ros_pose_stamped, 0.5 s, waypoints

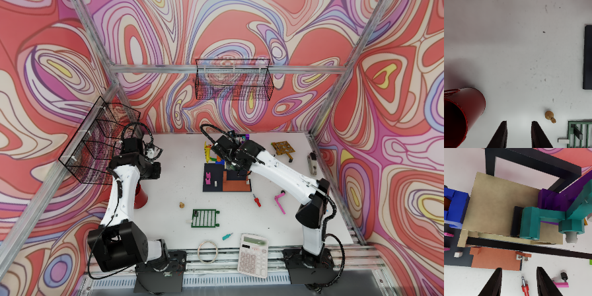R 349 -24 256, 66 -15 -74, 10 -96 27, 33. L 309 347 201, 41 -5 -91, 0 -100 5, 22. Camera -123 65 890, 64 -2 -77, -2 -100 1
right_pose: {position: {x: 0.3488, y: -0.0242, z: 0.2556}, orientation: {x: 0.928, y: 0.094, z: 0.342, w: 0.113}}
right_gripper: {position: 0.0329}
left_pose: {position: {x: 0.3088, y: 0.3472, z: 0.2007}, orientation: {x: 0.978, y: 0.004, z: 0.207, w: 0.025}}
left_gripper: {position: 0.0224}

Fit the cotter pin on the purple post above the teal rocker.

right_pose: {position: {x: 0.2648, y: -0.0006, z: 0.2099}, orientation: {x: 0.880, y: 0.384, z: 0.272, w: 0.061}}
right_gripper: {position: 0.0338}
left_gripper: {position: 0.0231}
